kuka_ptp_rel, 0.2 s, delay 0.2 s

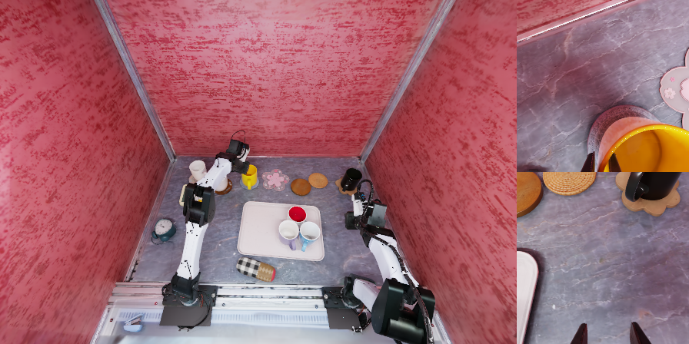R joints -15 61 32 -19 -11 -11, 294 -356 111, 70 -1 -72, 0 -100 0, 32. L joints -16 138 124 -42 4 5, 577 129 99, 53 -22 -82, -38 -93 0, 12. Camera -149 37 928, 64 1 -76, 1 -100 0

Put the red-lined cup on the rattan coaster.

R: GRIP(31.5)
L: PTP_REL {A1 0.05, A2 0.21, A3 1.81, A4 -1.78, A5 0.16, A6 0.03}
L: GRIP(29.8)
